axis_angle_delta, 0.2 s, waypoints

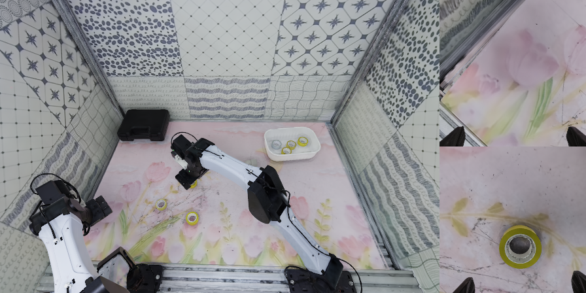R 346 137 66, 18 24 -96, 77 -64 -2, 79. L 146 443 132, 30 28 -91, 69 -73 0, 93. Camera -91 -11 805, 63 4 -77, 3 -100 -3

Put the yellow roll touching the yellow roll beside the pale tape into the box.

right position: 0.9 1.1 -4.2; rotation: 0.36 -0.93 0.07 2.2; gripper: 8.0
left position: 0.0 0.0 0.0; rotation: -0.68 0.57 -0.46 0.1
